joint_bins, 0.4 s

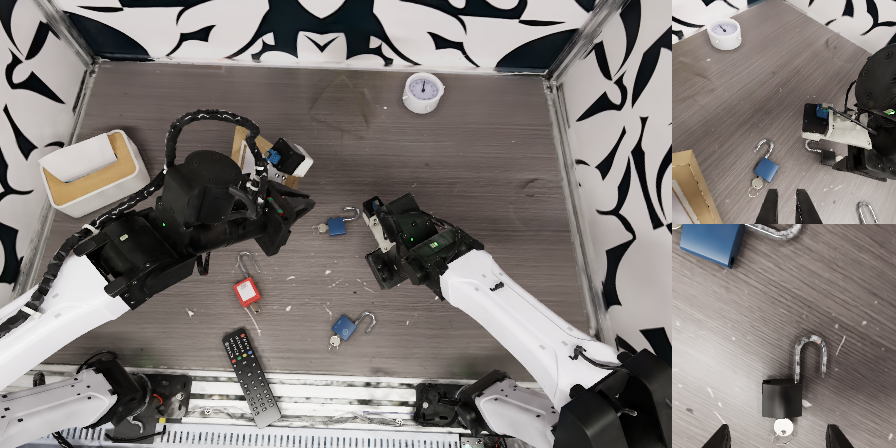R joints 31 84 50 -41 0 0, 253 -153 61, 23 14 -96, 51 -86 0, 55. L joints -42 78 65 -20 9 -1, 288 1 245, 47 -68 -56, -76 -64 13, 13. Camera 66 -47 777, 34 0 -94, 3 -100 1

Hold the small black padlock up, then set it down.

127 131 116 144 128 127 147 128 128 128 128 128 128 33
